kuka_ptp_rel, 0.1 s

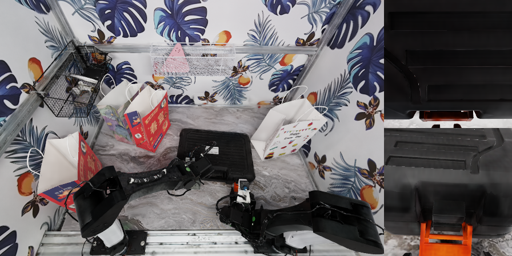R joints 72 81 10 3 61 60, 194 -181 28, 89 -9 -46, -7 -100 6, 54. L joints -58 98 61 -39 -16 -49, 228 42 58, 36 -3 -93, -10 -100 0, 13. Camera -73 44 808, 63 -2 -78, -1 -100 2

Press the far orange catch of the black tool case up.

R: PTP_REL {A1 -0.01, A2 -0.39, A3 0.18, A4 -0.61, A5 -0.17, A6 0.21}
R: GRIP(54.1)
L: GRIP(12.1)
